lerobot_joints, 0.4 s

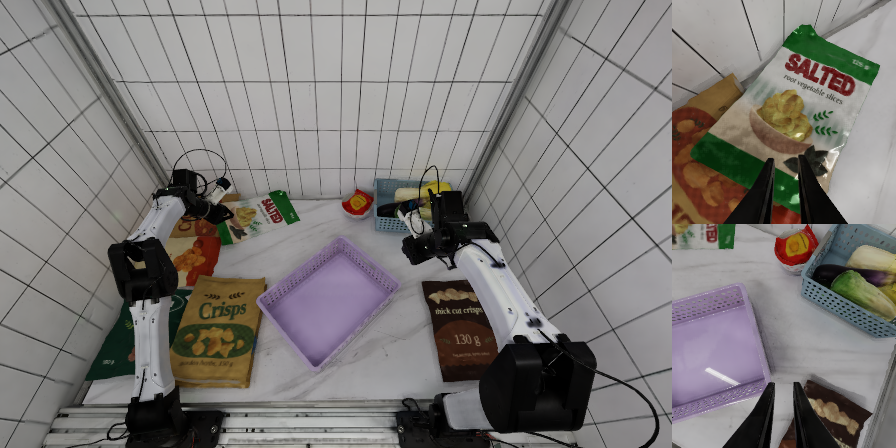R joints 1 86 76 -49 -13 -20, 376 -257 195, 49 24 -84, 43 -90 -1, 21. L joints 8 148 136 -49 23 36, 611 324 76, 50 -33 -80, -56 -83 -1, 20. Camera -54 -65 801, 65 0 -76, 0 -100 0
{"right_j1.pos": 1.4, "right_j2.pos": 86.2, "right_j3.pos": 76.1, "right_j4.pos": -48.9, "right_j5.pos": -13.2, "right_j6.pos": -20.0, "right_grip.pos": 23, "left_j1.pos": 7.7, "left_j2.pos": 147.8, "left_j3.pos": 136.0, "left_j4.pos": -49.2, "left_j5.pos": 23.1, "left_j6.pos": 35.7, "left_grip.pos": 21}

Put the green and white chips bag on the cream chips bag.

{"right_j1.pos": 1.4, "right_j2.pos": 86.2, "right_j3.pos": 76.1, "right_j4.pos": -48.9, "right_j5.pos": -13.2, "right_j6.pos": -20.0, "right_grip.pos": 23, "left_j1.pos": 7.9, "left_j2.pos": 147.3, "left_j3.pos": 126.7, "left_j4.pos": -41.0, "left_j5.pos": 23.9, "left_j6.pos": 36.0, "left_grip.pos": 22}
